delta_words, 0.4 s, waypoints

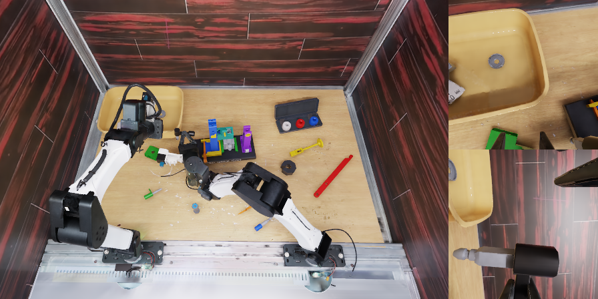R -153 836 531, -27 -6 96, 5 -100 -4, 12. L -253 791 554, 10 69 72, 99 0 -15, 28. Camera 981, -1 87 49, 100 1 0

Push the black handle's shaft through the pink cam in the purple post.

R right 0 close 12 L right 8 up 5 near 3 tipnear 8 ccw 12 tipright 8 open 12
